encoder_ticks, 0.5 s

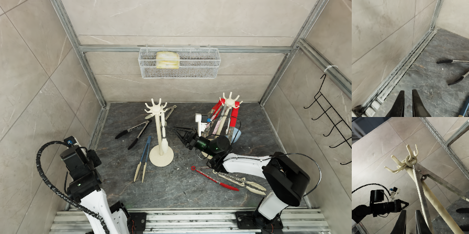R joints 45 97 47 73 -23 50, 282 71 324, 32 87 37, 80 -4 -60, 14. L joints 36 39 47 -43 0 0, 204 454 244, 67 48 -57, 59 -81 0, 11. Camera -115 85 886, 64 -2 -77, -1 -100 1
2564,3152,2587,2879,1785,2622,14,2463,2497,2586,1562,2049,2048,11

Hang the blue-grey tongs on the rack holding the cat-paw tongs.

2551,3134,2553,2904,1771,2632,14,2463,2497,2586,1562,2049,2048,11
